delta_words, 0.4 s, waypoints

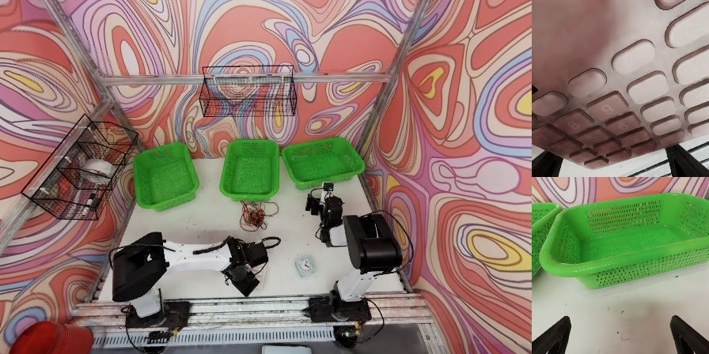R 224 792 540, -1 35 94, 100 5 -1, 91. L -106 868 220, -3 100 -3, 76 0 -65, 91. Camera 881, -1 77 64, 100 1 0

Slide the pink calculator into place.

R right 0 L right 3 down 1 away 3 tipaway 1 tipright 1
